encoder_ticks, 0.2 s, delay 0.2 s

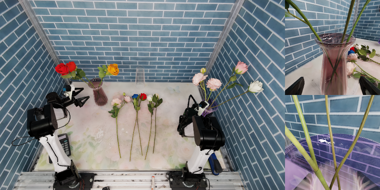R joints -2 105 31 74 59 -2, 364 -469 157, 47 -88 -1, -88 -47 3, 71. L joints 23 123 65 59 75 -1, 491 333 165, 60 -80 0, -80 -60 0, 91. Camera -133 -45 900, 64 -2 -77, -1 -100 2
2026,3237,2396,2889,2724,2030,71,2307,3451,2789,2716,2905,2039,91

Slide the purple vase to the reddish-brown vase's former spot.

2038,3223,2497,2781,2735,2031,29,2307,3446,2783,2698,2904,2044,92
